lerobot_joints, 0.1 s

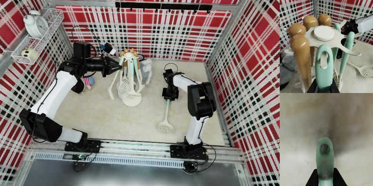R joints 17 109 73 -53 2 26, 334 -208 34, 3 -2 -100, -16 -99 2, 19. L joints -14 77 80 -35 49 21, 319 97 355, 36 -87 -34, -91 -41 6, 19. Camera -196 -35 885, 56 3 -83, 6 -100 1
{"right_j1.pos": 17.4, "right_j2.pos": 108.6, "right_j3.pos": 73.5, "right_j4.pos": -53.4, "right_j5.pos": 1.8, "right_j6.pos": 26.0, "right_grip.pos": 20, "left_j1.pos": -13.8, "left_j2.pos": 76.7, "left_j3.pos": 80.3, "left_j4.pos": -34.7, "left_j5.pos": 49.4, "left_j6.pos": 21.2, "left_grip.pos": 20}

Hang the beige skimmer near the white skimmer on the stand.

{"right_j1.pos": 20.0, "right_j2.pos": 100.7, "right_j3.pos": 76.9, "right_j4.pos": -58.5, "right_j5.pos": 2.3, "right_j6.pos": 25.0, "right_grip.pos": 0, "left_j1.pos": -17.5, "left_j2.pos": 70.0, "left_j3.pos": 70.6, "left_j4.pos": -22.0, "left_j5.pos": 39.7, "left_j6.pos": 13.0, "left_grip.pos": 0}
